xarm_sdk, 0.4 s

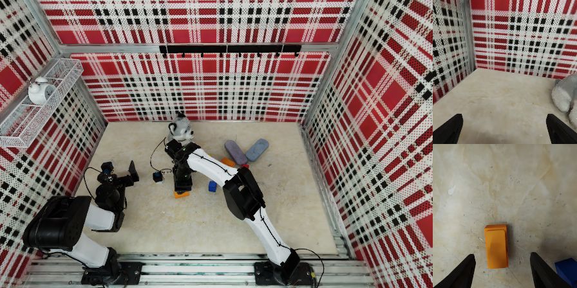R 318 93 65, -5 32 -95, 98 21 2, 60. L 370 333 141, 98 18 -3, 18 -98 6, 95. Camera -119 -73 887, 63 1 -78, 0 -100 -1
right.set_servo_cartesian([318.3, 92.7, 65.1, 178.7, -18.5, 102.6])
right.set_gripper_position(537)
left.set_servo_cartesian([369.7, 333.1, 141.0, 115.1, -86.1, 75.4])
left.set_gripper_position(850)

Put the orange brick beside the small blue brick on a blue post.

right.set_servo_cartesian([308.4, 97.2, 53.7, 181.0, -19.2, 103.9])
right.set_gripper_position(536)
